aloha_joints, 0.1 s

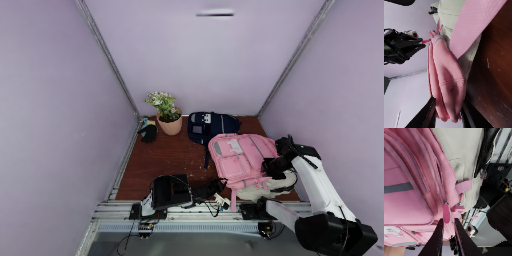R joints -13 66 60 -86 -6 74, 158 -324 154, -1 10 -99, -100 -3 1, 17. L joints -78 118 31 80 -18 100, 142 -121 84, 50 -86 -13, 12 21 -97, 33. Camera -51 61 790, 64 1 -77, 0 -100 -1
[-1.370, 2.060, 0.540, 1.390, -0.319, 1.753, 0.38, -0.234, 1.153, 1.053, -1.496, -0.096, 1.289, 0.19]

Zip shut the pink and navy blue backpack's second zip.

[-1.365, 2.057, 0.540, 1.355, -0.321, 1.740, 0.00, -0.200, 1.150, 1.057, -1.506, -0.051, 1.321, 0.35]
